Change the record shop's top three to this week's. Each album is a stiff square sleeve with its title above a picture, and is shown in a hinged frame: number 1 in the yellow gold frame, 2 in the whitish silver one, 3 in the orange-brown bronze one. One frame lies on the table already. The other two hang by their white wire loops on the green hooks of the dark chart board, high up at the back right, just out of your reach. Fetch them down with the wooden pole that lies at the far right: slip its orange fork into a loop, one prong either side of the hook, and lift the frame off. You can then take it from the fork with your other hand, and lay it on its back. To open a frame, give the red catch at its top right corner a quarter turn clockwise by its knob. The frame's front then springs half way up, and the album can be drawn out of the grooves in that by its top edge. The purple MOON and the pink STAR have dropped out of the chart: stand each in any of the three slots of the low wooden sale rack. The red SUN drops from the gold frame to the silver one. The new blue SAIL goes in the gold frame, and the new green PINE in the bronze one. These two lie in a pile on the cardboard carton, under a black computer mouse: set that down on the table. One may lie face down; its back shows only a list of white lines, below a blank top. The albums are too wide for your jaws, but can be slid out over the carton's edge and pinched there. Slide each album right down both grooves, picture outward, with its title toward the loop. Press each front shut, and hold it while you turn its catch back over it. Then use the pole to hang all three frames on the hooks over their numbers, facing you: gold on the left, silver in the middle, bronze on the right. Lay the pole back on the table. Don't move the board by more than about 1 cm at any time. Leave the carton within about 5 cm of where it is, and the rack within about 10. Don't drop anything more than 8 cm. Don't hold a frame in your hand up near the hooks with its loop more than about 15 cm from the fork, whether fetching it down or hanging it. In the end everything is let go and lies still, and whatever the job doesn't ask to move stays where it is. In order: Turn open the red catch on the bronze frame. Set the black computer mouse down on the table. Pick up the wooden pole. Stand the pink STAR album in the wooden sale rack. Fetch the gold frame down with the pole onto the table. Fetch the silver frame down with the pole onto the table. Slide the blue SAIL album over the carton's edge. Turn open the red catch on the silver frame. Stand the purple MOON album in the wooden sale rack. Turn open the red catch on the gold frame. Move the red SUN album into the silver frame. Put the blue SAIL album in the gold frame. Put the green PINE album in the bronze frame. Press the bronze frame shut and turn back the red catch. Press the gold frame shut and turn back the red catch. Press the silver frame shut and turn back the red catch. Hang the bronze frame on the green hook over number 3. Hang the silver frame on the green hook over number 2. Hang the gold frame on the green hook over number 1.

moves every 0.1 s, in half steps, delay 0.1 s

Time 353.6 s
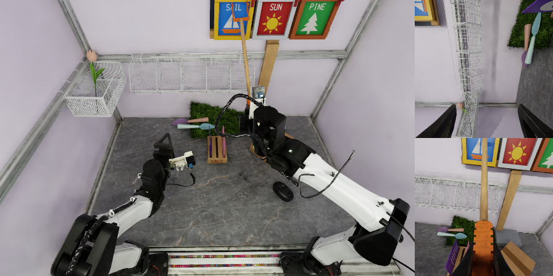C551 R537614381498515599600491503021 L464661379509502600498600499079

R535520458500494504490
R540522466501494506490
R545524469503494507490
R549528469501496506490
R551524468502496508490
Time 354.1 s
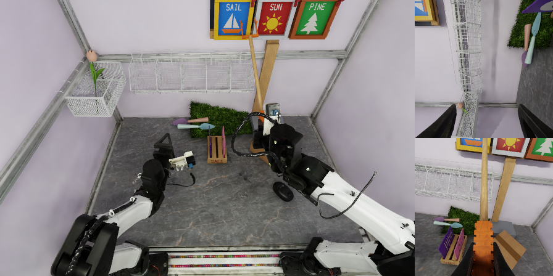C551 R549624372497519598599489505021 L464661379509502600498600499079

R549520469504496509490
R548524471502496508490
R550528477500494507490
R549530478500494507490
R545534481499492506490
